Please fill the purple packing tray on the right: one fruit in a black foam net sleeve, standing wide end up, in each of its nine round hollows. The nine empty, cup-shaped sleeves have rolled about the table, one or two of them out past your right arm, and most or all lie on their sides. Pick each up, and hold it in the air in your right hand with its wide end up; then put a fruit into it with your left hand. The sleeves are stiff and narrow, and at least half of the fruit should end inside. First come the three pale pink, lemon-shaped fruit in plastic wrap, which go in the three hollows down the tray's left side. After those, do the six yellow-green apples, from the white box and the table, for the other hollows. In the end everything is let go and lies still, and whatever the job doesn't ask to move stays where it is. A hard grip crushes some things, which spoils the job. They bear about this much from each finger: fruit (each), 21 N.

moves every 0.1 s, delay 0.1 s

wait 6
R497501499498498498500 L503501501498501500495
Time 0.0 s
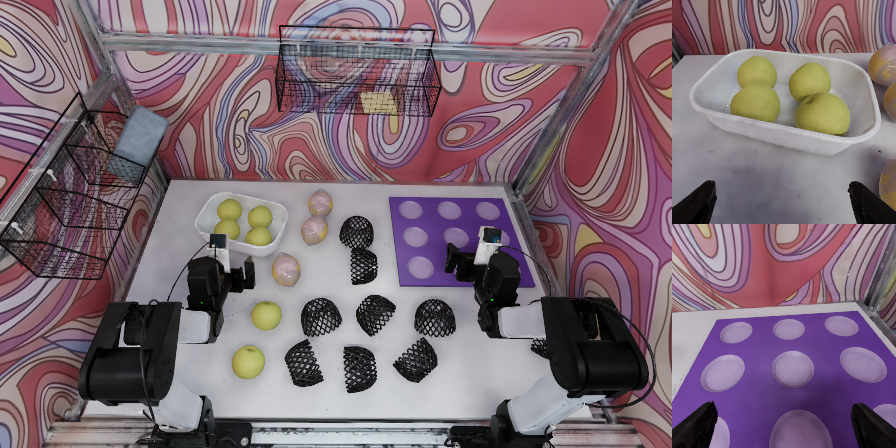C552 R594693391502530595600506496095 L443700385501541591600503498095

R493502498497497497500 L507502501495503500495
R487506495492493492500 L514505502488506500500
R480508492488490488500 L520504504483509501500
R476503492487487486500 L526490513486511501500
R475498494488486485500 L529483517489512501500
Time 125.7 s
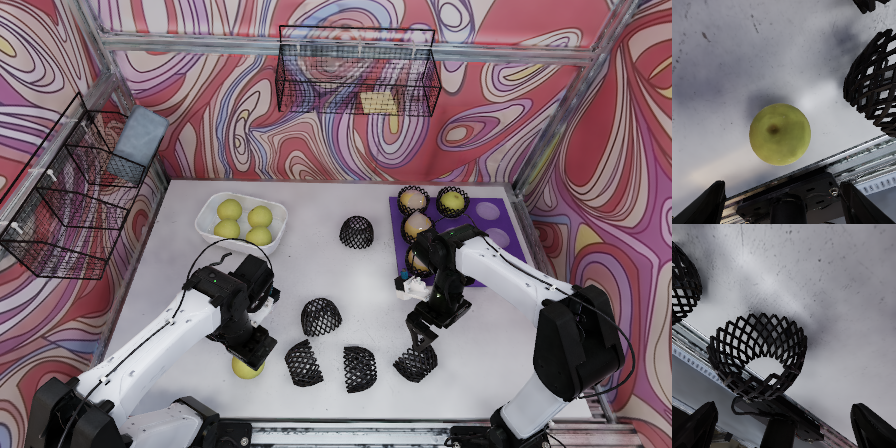C552 R561695331493594467575527561095 L463693324499600500585500447081

R498487479495501501500
R498487479495501501500
R498486480496501501500
R499487482496501501500
R500487485496501502500
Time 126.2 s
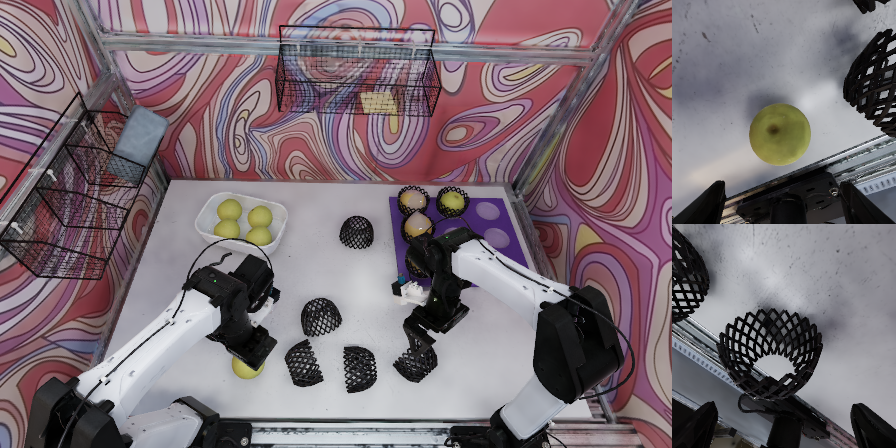C552 R559695329493593464575528560095 L463693324499600500585500447081

R501487486497501502500
R502487487497501501500
R502487487497501501500
R502487487497501501500
R502489489497501501500
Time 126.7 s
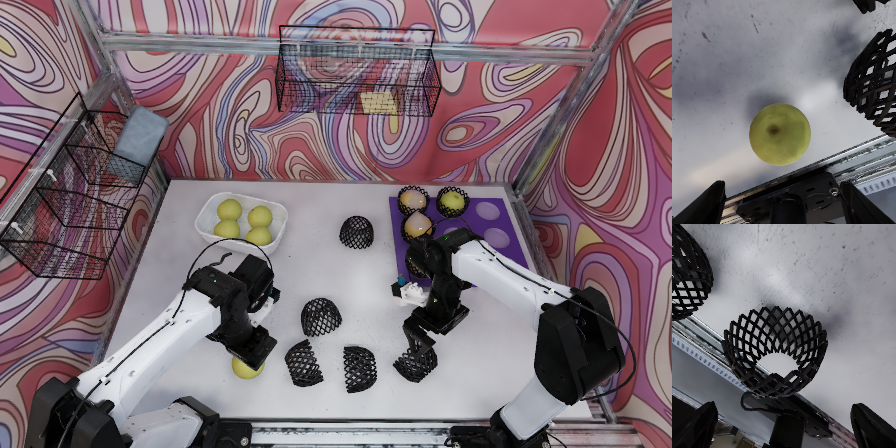C552 R559694327493593464575529560095 L463693324499600500585500447081

R501493492
R500497495
hold
hold
hold
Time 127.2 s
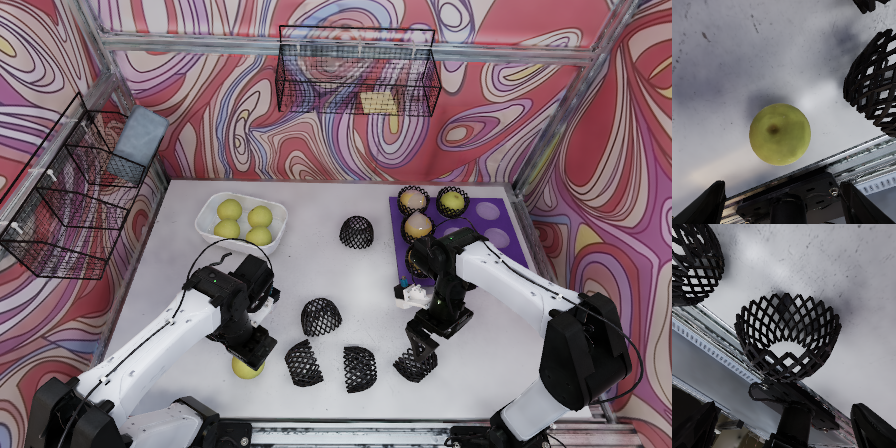C552 R560691325492592461575531558095 L463693324499600500585500447081

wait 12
R499504501 L499504501
R499507500 L498508501
R495517501502500501500 L499519504502500499500
R493526502503501502500 L500530506503500498500
R492532500 L499538504
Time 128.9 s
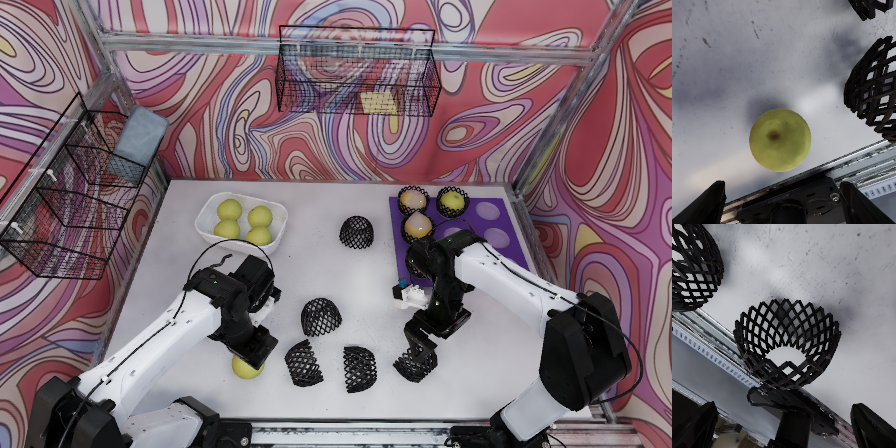C552 R559694325492592463575531559095 L463695325500600501585500448081

R491533499 L499539505
R490532498501501501500 L498536502501501500500
R491531497499501500500 L497533498499501501500
R492529496 L497525498
R494526494497502499500 L497519499
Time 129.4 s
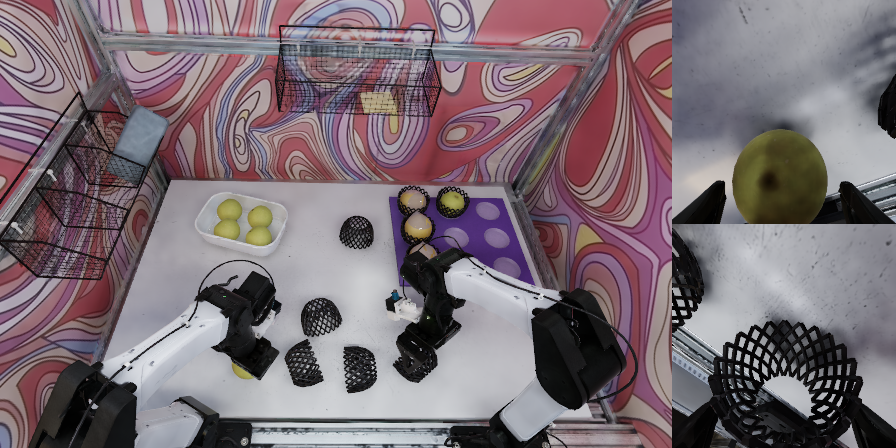C552 R556705323491593464574530560095 L463708324499600500586500448081

R495520495497502499500 L498512500
R496516497 L498509499
R498511498 L497507498
R500509497 L497506496
R501507496 L496506496
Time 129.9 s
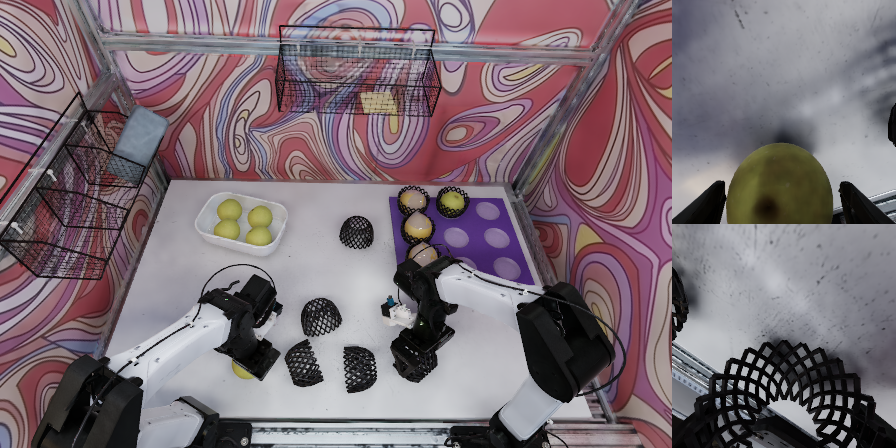C552 R554710323491593464575530559095 L463711325500600501586501448081

R501506496 L496506495
R502506495 L496505496
R502506495 L498503498
R502505496498500499486 L499501499500500500495
R501503497499500500486 L500500500500500500495
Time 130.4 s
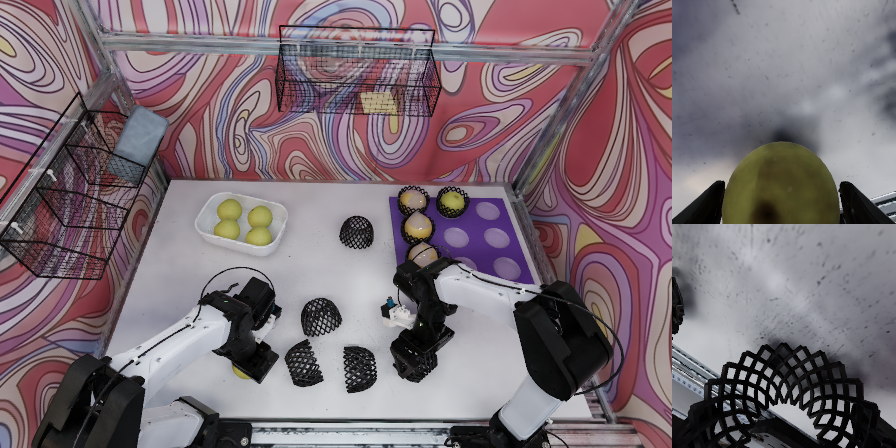C552 R554711322491592463575531558092 L462712324500600500585500448080

R500501499500500500492 L499500500500500500494
R500501500500500500493 L500500500500500500494
R500501500500500500493 L500500500500500500494
hold
hold
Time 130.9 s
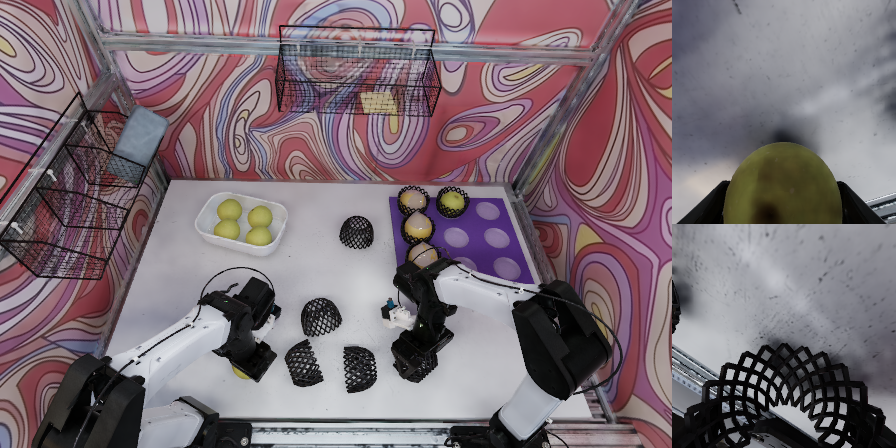C552 R555711322491592462576531558089 L462712324499600500585501448073

hold
R502496501 L500495499499500500507
R505492501 L499491498
R505484506502500502490 L501479499498502499500
R505476511504499504490 L502467501497504498500
R503472517507497508490 L509458512499507493500
R499470522510496511490 L515456521501509489500
R497472522511495512490 L517460521501510487500
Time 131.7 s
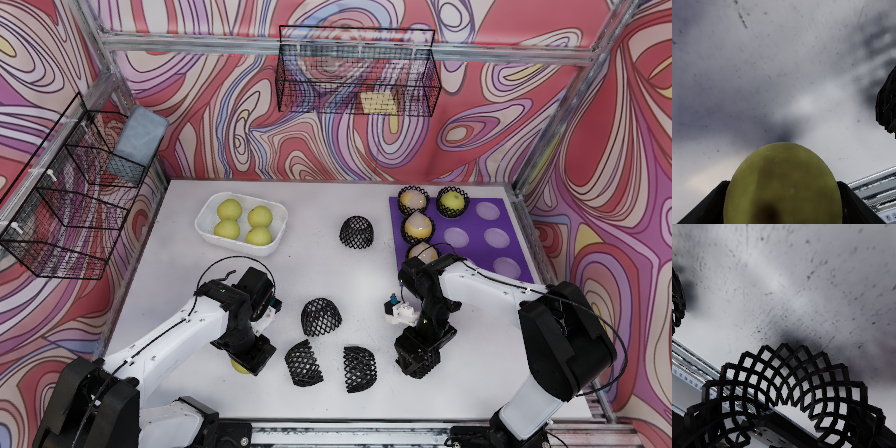C552 R556709323490592463575532558089 L462707325500600498584499445073

R494476525513494514490 L521464521500512486500
R492477529515494515490 L523466522500513484500
R490479531516495515490 L523469520501513485500
R488477536519494518490 L527469522503513483500
R486476538521494520490 L531469523504514481500
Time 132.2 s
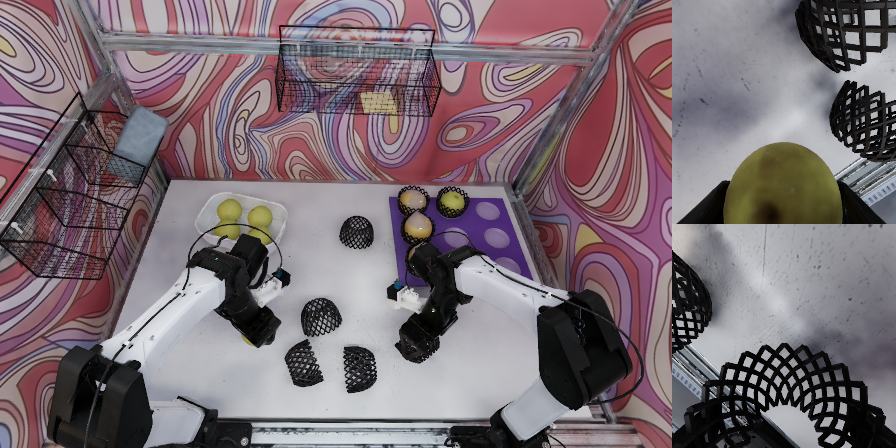C552 R555704331477594474568535565089 L469693336517599500575487435073

R488477533519494518490 L527475518504512483500
R488476534520494518490 L530475521506512482500
R488475535520493520490 L533474523507513480500
R490477530518494517490 L530475522507511482500
R489476531519494518490 L533473526509511480500
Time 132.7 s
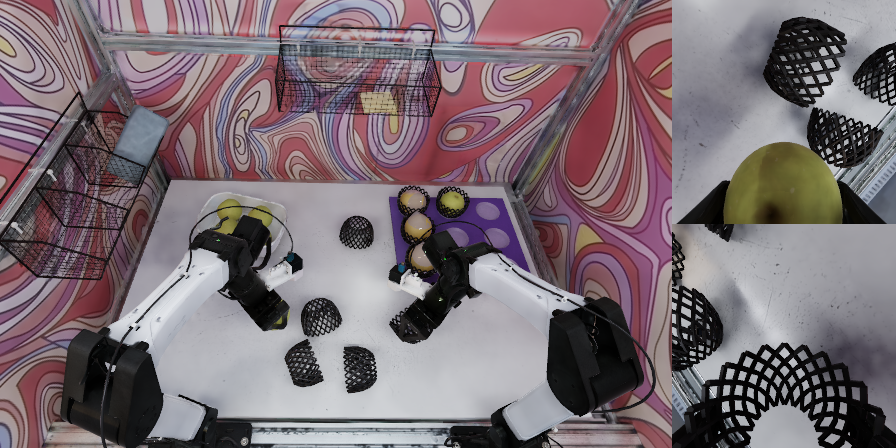C552 R552700341460591488558536573089 L478687343533594499562478425073

R488474533521493519490 L536470528509512478500
R490477527518494516490 L531473524508510481500
R491475530520494517490 L533471526509511479500
R489473531522493519490 L536469527510513477500
R491475526519494516490 L531472522508511480500
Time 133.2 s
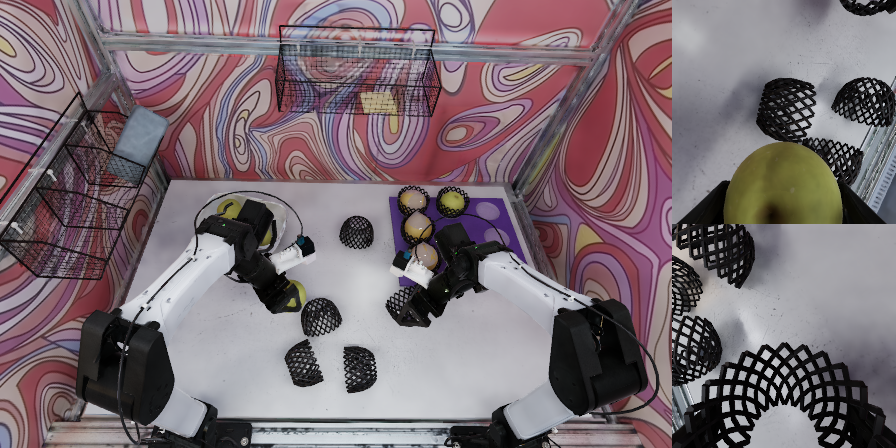C552 R550697350444583499549533581089 L487682350549587499548472417073

R491473529521494518490 L533470525509511478500
R490471532522494519490 L535467526510513476500
R492474527519495516490 L531469523509511479500
R491473530521494517490 L534467525510512478500
R490474531522493518490 L537466525511513477500
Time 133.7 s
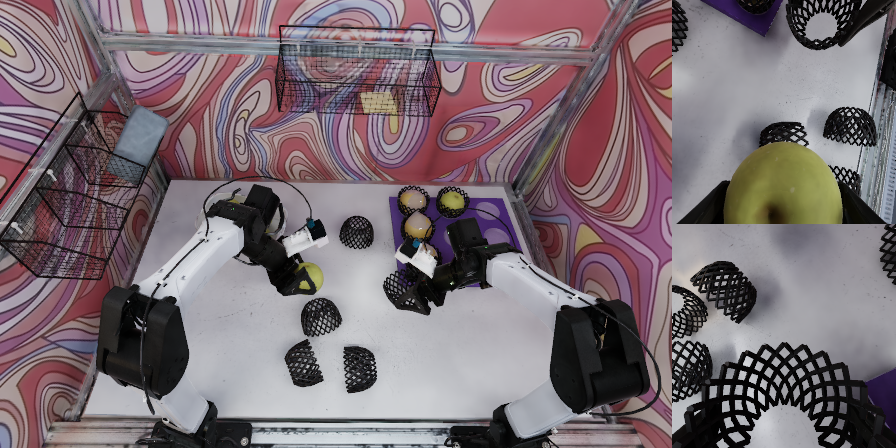C552 R548692358430571510540527588089 L496677358563577497532470410073

R492478526518494515490 L532468520510511480500
R494481528518494515490 L535468523512512479500
R494481529519494516490 L537467524513513478500
R495481530519495517490 L543465529515515476500
R495482529518495517490 L546465530516517475500
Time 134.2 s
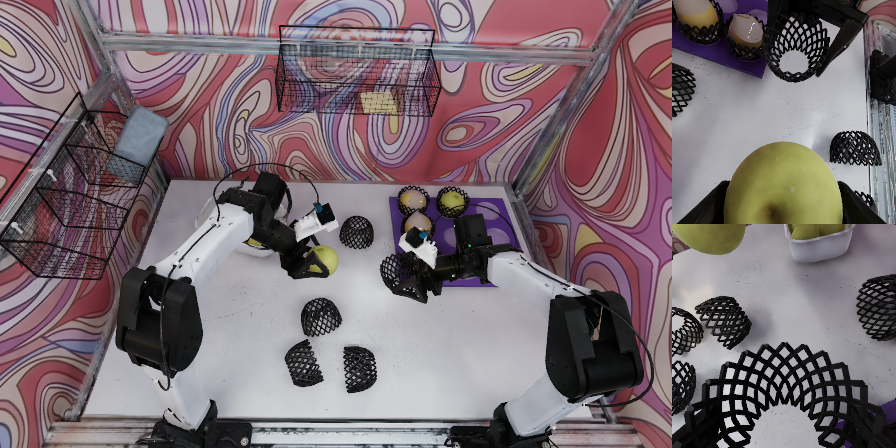C552 R545689367418555517532519593089 L505673367575566496518474405073

R495480525516495515490 L544465526516517475500
R495480521514496513490 L540465522515516477500
R497481516512497511490 L534466517514514479500
R498483512510498508490 L526468510511511482500
R499485511508498507490 L523470507510510484500
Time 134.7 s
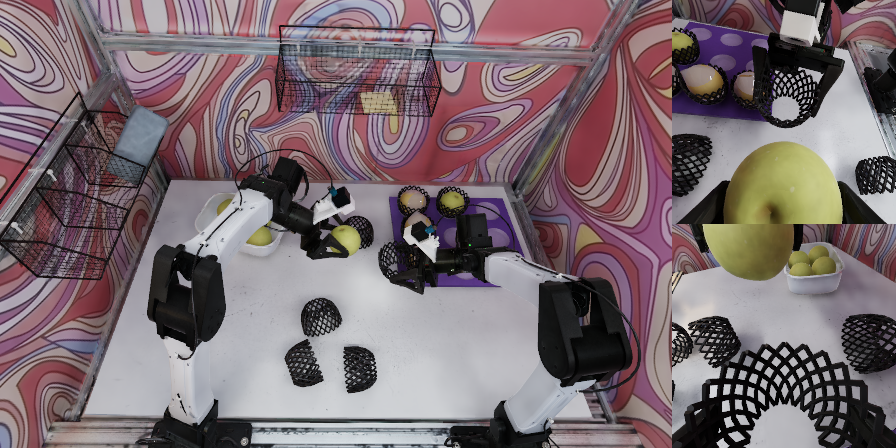C552 R544687373411541519526511596089 L516669377584553492501485401073

R500487512507498506490 L521472506508509485500
R500488512507499506490 L521473507508509485500
R501487512507499505490 L520474505508508486500
R501486512508500505490 L518475504507508487500
R501487510507500504490 L517475503507507488500
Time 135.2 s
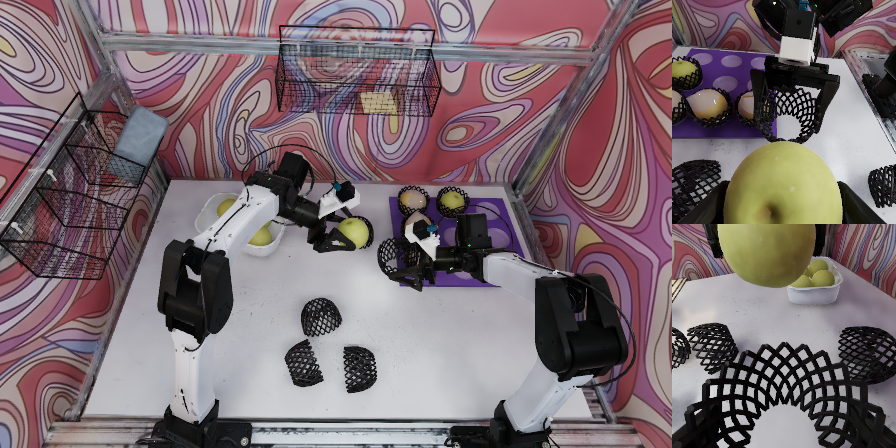C552 R543686375408535519524509597089 L520667380588547491494490401073

R501488511507500505490 L517475504507507487500
R501489511506499505490 L516476502506507488500
R501490511506499505490 L516476503506507488500
R502490509505500504490 L514477501506507489500
R502489508505500503490 L512477499505506490500
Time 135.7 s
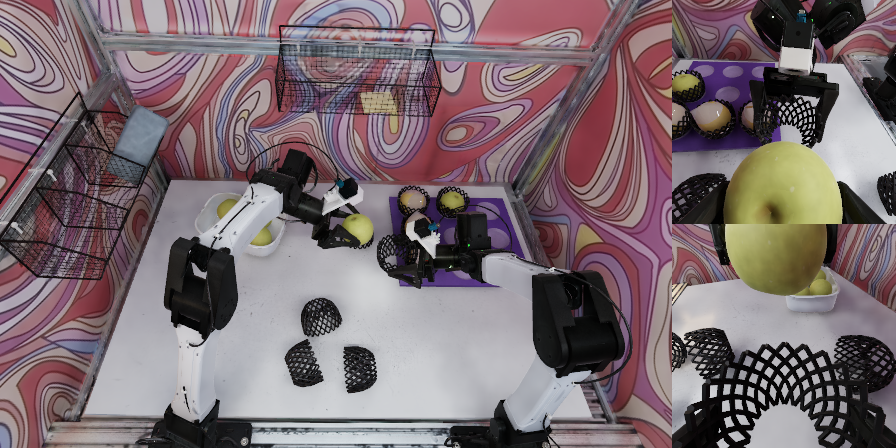C552 R543685377407531520523506597089 L523665382589544490491494401073

R502489507505500502490 L510478498504506490500
R502490506504500502490 L510478498504505491500
R503491506504500502490 L510479498504505491500
R502491505504500501490 L509480497503505492500
R501493504503500501490 L508482497503504492500
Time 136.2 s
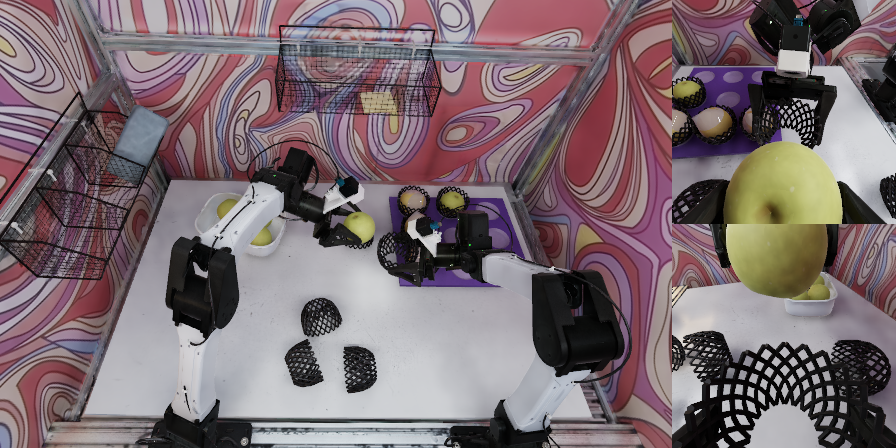C552 R543684378406529520522505597089 L524664383590541489490496401073

R500494503 L506487498502503494500
R500495503 L503494498501502496500
R500496503 L500497499
R500497502
hold
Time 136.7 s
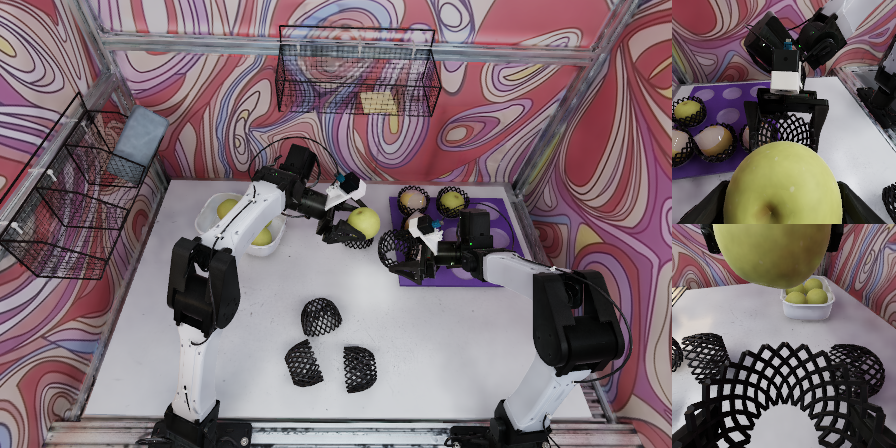C552 R543682378406528520522503597089 L526660382592536486486499401073

hold
hold
L506501501
L512501502502499500500
L526501501503499499500
L537502501503499499500
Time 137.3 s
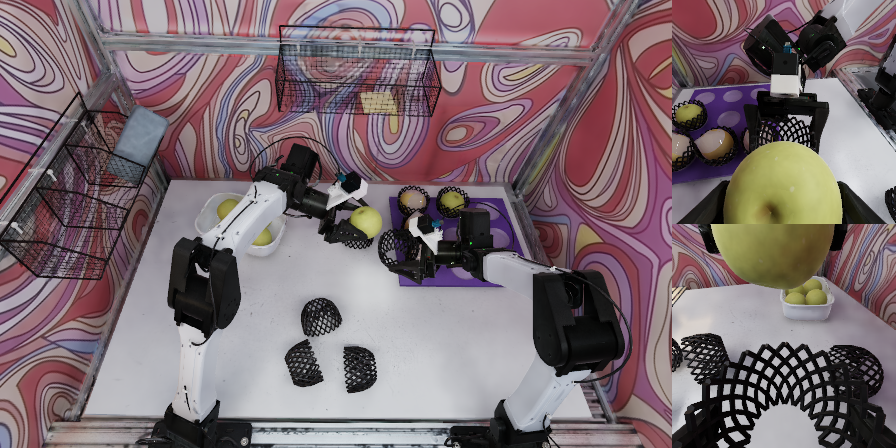C552 R543682378406528521522503597089 L528659382593534486485501401073

L542509499
L542514501500497501500
L535526503498495503500
L530535506497494504500
L523541505496494505500
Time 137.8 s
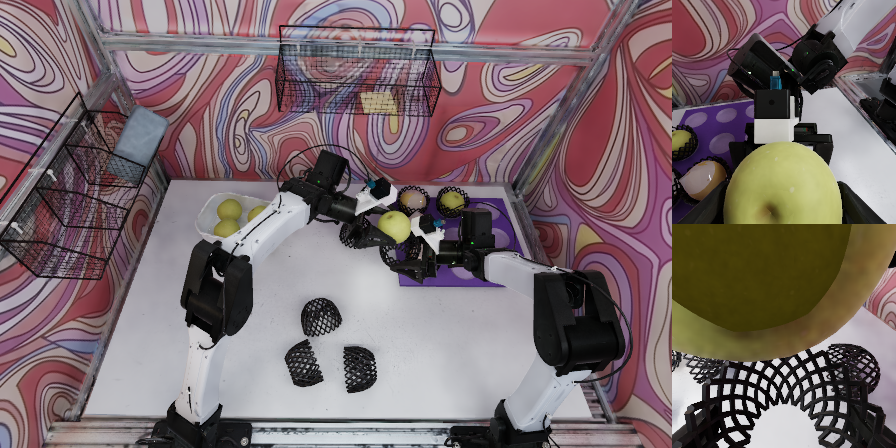C552 R544682379406528522523503597089 L543659378594532484482504402073

R497500499 L519542503496495506500
R497500499 L511534504497495505500
L504525508499495504500
L501516509501495503500
L500513509501495502500
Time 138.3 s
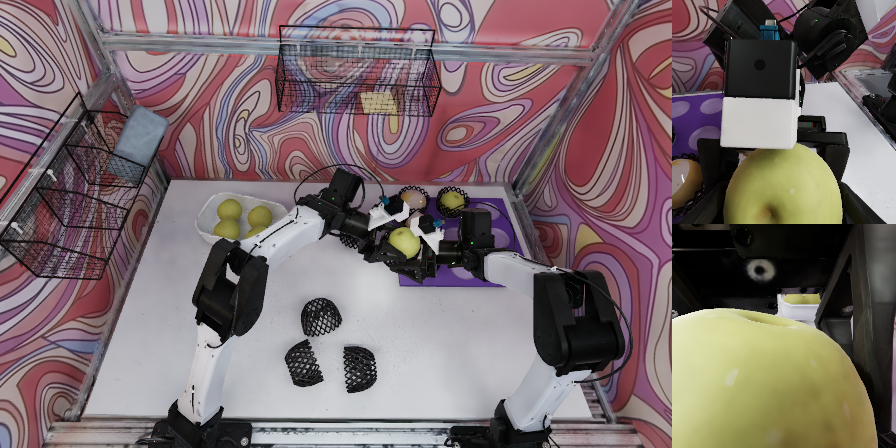C552 R544682379406528521523503597089 L549669376592534482482499402073

L500513508500496503500
L499512508500496503500
L499511507500496503500
L499511507500496503500
L499511507500496503514
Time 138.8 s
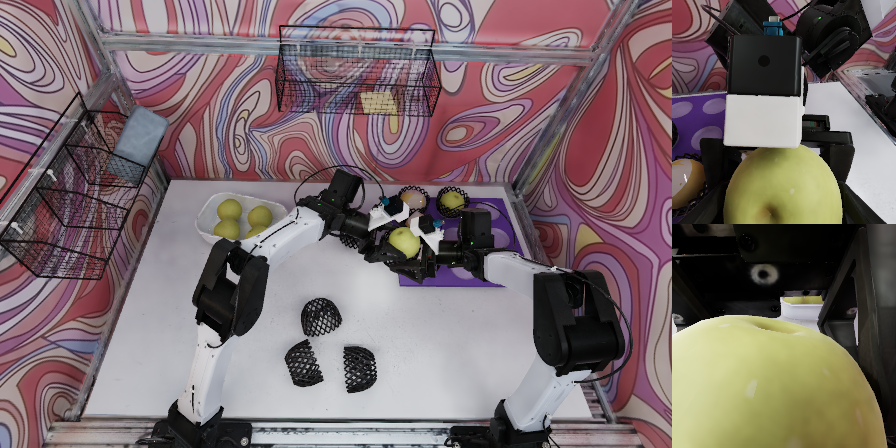C552 R544682379406528521523503597089 L549670377593534484483500402073

L499509505499497502508
L499507503
R500497500 L498508502498498502500
R500497500 L498507501498499502500
R500497500 L499505500
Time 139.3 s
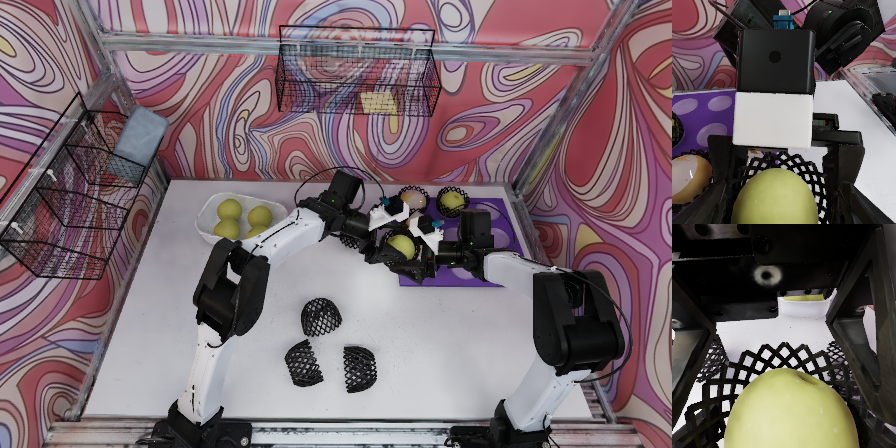C552 R544683379407529522524504597089 L549671378593535486485500401081

R500497500 L499504500
R500497500 L495501501
R500497500 L490498503
R500497500 L482493504499498501500
R500497500 L476489503500498501500
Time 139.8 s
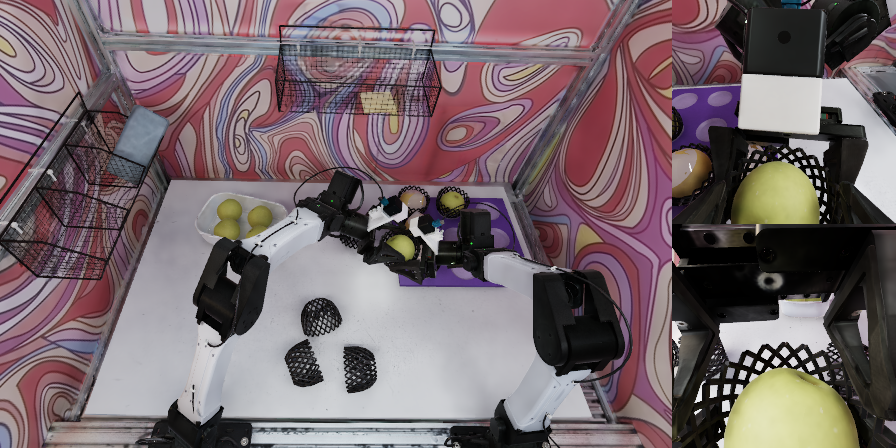C552 R544683379407529522524504597089 L548673379592536487487498401081

R503497501501500500490 L469484503501496502500
R506496503500501500490 L461481501501494503500
R516495505497503500490 L455478501501492503500
R523494506494505499490 L454476501503491503500
R534493509492507499490 L462475500505492502500
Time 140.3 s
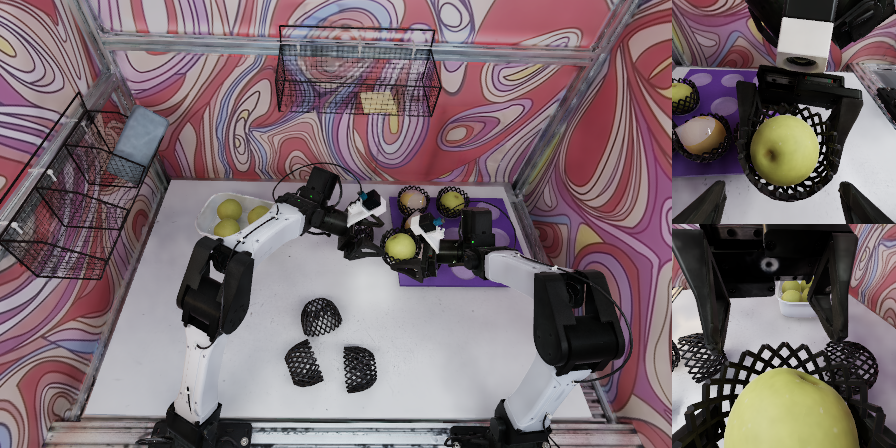C552 R546682380407529523525505597089 L535673383592539493495494400081

R538493509490508498490 L469475498506494502500
R539491510491508498490 L476477498506495502500
R538491509491508499490 L479479497505496501500
R537493510492507499490 L482481497505497501500
R537495510492507499490 L485481496505498500500
